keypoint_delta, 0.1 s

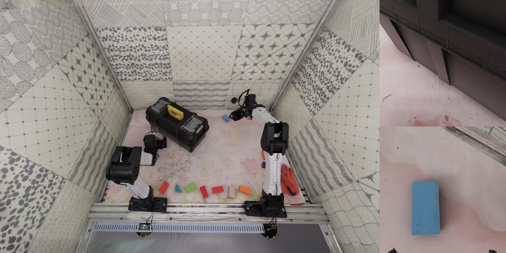R 303 807 729, -33 78 54, 84 -2 55, 60. L -237 823 547, -4 47 88, 100 5 2, 93. Camera 895, -2 79 61, 100 2 0

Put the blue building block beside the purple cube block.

R495509500493503484497508494 L500500500
